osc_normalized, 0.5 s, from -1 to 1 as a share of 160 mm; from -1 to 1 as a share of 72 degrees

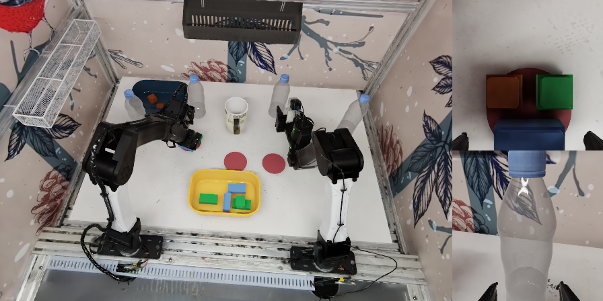R 536 -191 114, 98 21 -5, 21 -98 0, 48. L 409 184 45, 41 -13 -90, -31 -95 0, 91. Camera -192 -7 946, 53 3 -85, 7 -100 1

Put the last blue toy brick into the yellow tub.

[0.000, 0.000, 0.000, 0.000, 0.000, 0.000, -0.08, 0.000, 0.000, -0.073, 0.003, 0.010, -0.001, -1.00]
